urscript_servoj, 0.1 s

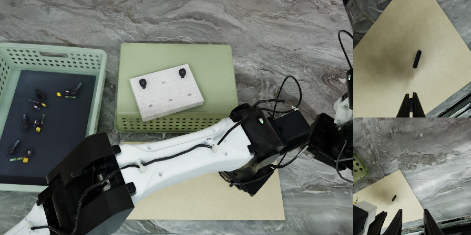R joints -4 69 50 -61 -6 28, 220 -301 115, 18 10 -98, -50 -85 -18, 30. L joints -67 140 123 -65 3 -23, 187 -164 42, 1 -13 -99, -71 -70 9, 5. Camera 4 9 712, 43 -6 -90, -3 -100 6
servoj([-0.0638, 1.2058, 0.8803, -1.0650, -0.0965, 0.4896]) # right
rq_move(174) # right
servoj([-1.1769, 2.4408, 2.1422, -1.1403, 0.0447, -0.3929]) # left
rq_move(241) # left

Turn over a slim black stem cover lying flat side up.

servoj([-0.0904, 1.2889, 0.9464, -1.1512, -0.0446, 0.5602]) # right
servoj([-1.1852, 2.5349, 2.2612, -1.3032, 0.0120, -0.4357]) # left
rq_move(252) # left
